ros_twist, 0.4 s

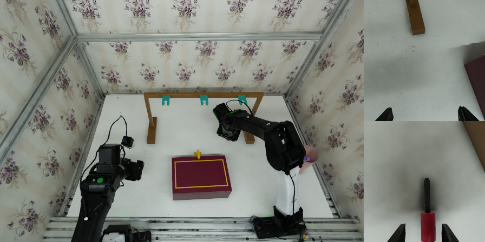R 431 -201 32, 29 -22 -93, -55 -84 3, 38. L 250 250 177, 60 -23 -76, -30 -95 5, 67. Camera -109 95 891, 61 -6 -79, -10 -99 0

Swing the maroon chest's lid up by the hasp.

right_twist: {linear: {x: -0.097, y: -0.030, z: 0.079}, angular: {x: -0.05, y: -0.13, z: 0.32}}
right_gripper: {position: 0.038}
left_twist: {linear: {x: 0.023, y: -0.057, z: -0.009}, angular: {x: -0.11, y: 0.00, z: -0.42}}
left_gripper: {position: 0.066}
